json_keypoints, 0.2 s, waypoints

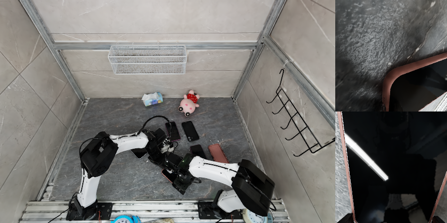R 117 -146 24, -2 -2 -100, 77 -64 0, 72. L 207 -42 16, -37 -42 -83, -52 -65 56, 12. Camera -117 -57 888, 64 -1 -77, -1 -100 0
{"right": {"points": [119.6, -143.2, 144.3, 81.8, -116.3, 24.6, 152.0, -175.1, 24.2]}, "left": {"points": [250.9, 9.0, 115.2, 198.4, -52.3, 25.0, 214.9, -31.6, 7.0]}}

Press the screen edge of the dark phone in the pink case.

{"right": {"points": [119.5, -145.9, 129.2, 81.7, -123.5, 8.5, 152.3, -181.4, 10.2]}, "left": {"points": [242.9, -1.5, 88.8, 193.6, -55.9, -6.6, 204.6, -43.2, -17.4]}}
